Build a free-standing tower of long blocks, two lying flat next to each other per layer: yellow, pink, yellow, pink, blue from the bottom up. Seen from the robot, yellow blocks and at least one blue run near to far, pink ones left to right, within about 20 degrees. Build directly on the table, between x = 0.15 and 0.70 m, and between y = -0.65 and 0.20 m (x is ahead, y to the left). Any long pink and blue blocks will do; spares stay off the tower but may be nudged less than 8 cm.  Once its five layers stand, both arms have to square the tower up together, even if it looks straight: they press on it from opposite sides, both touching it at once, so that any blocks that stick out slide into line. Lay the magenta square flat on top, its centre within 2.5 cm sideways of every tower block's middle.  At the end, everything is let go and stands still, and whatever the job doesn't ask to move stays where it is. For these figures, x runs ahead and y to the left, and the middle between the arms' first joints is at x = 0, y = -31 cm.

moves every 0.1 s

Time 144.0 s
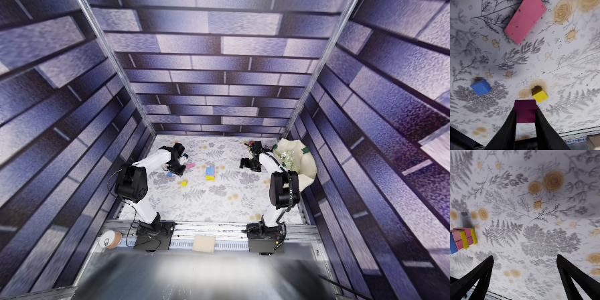C551 R537701371474595518596528494093 L427707360500600501593501464027

L540485504498486500490
L540484504499486500490
L540484504499486500490
L539484503499487500490
L539485503499487500490
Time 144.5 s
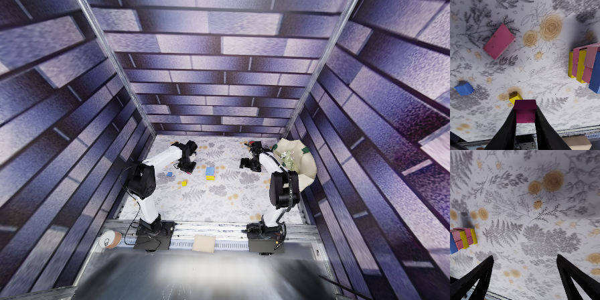C551 R537701371474595518596528494093 L443703363500600501597501474027

L539485503499487500490
L539486502498487500490
L540486501498487500490
L540487501498487500490
L539488500498487500490
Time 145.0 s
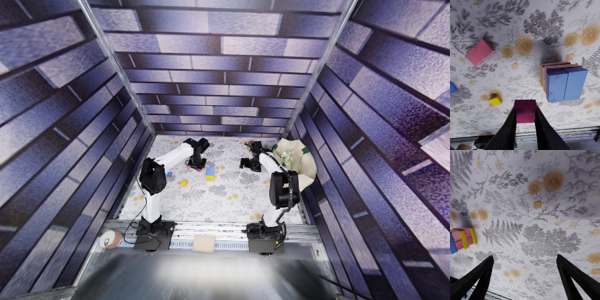C551 R537702371474595518596528494093 L460699366500600501599500485027

L538489500498488500490
L534491498498489500490
L526493496498490501490
L521497495497491501490
L517499496497491501490
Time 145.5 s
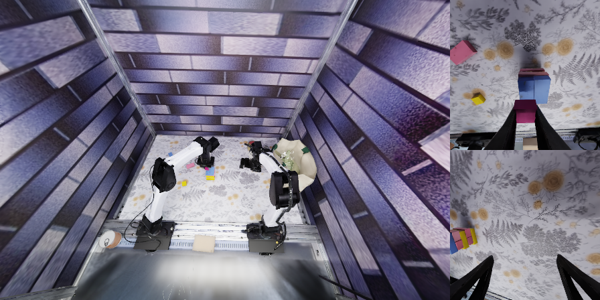C551 R537702371474595518596528494093 L473698368500600501600500494027

L516501497498492501490
L511500496498493500490
L507501495499495500490
L504502495499497500490
L503505496
